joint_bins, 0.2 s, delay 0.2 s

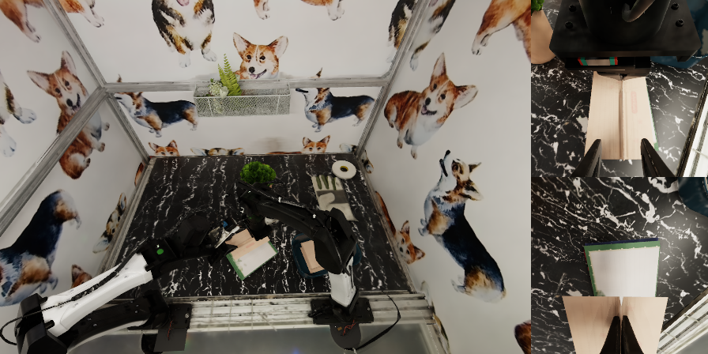R joints 49 110 96 -76 2 111, 233 -27 121, 1 -2 -100, -86 -51 0, 2. L joints -49 56 41 -27 8 7, 183 63 166, 38 -63 -68, -86 -51 -1, 37. Camera -128 -49 884, 64 -1 -77, -3 -100 -1

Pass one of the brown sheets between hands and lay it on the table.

128 128 127 128 128 128 0 128 128 124 132 128 128 99
